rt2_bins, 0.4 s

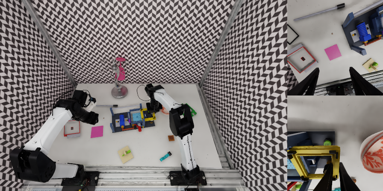R 398 -127 66, 2 1 -100, 16 -99 -1, 16. L 286 265 166, 24 -7 -97, -25 -97 0, 72. Camera -107 -60 880, 63 0 -77, 0 -100 -1

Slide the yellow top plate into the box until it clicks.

0 125 144 128 128 128 128 255 128 128 128 128 128 128 54
